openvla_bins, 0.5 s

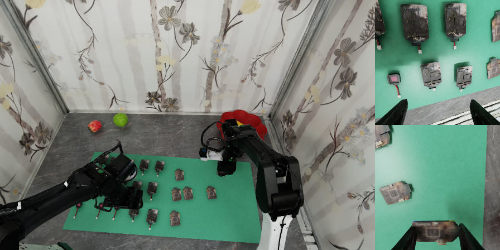R 145 186 911, -19 65 74, 18 -71 68, 51. L -210 288 787, 20 60 77, 97 -1 -24, 83. Camera 874, 4 -67 -74

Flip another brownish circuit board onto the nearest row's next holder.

97 125 85 116 119 200 109 137 111 106 167 186 117 224
